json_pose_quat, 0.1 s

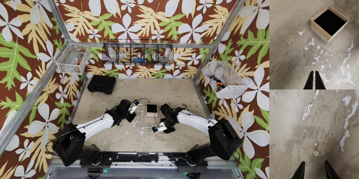R 183 -150 45, -6 16 -98, 94 35 0, 37. L 281 66 116, 46 -48 -74, -73 -69 -1, 6. Camera -116 60 885, 63 0 -78, 1 -100 0
{"right": {"position": [0.183, -0.150, 0.045], "rotation": [0.071, -0.566, -0.820, -0.051], "gripper": 0.037}, "left": {"position": [0.281, 0.066, 0.116], "rotation": [0.139, 0.857, -0.370, 0.331], "gripper": 0.006}}

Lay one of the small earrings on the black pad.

{"right": {"position": [0.186, -0.146, 0.031], "rotation": [0.067, -0.578, -0.812, -0.049], "gripper": 0.030}, "left": {"position": [0.281, 0.067, 0.116], "rotation": [0.138, 0.857, -0.369, 0.331]}}
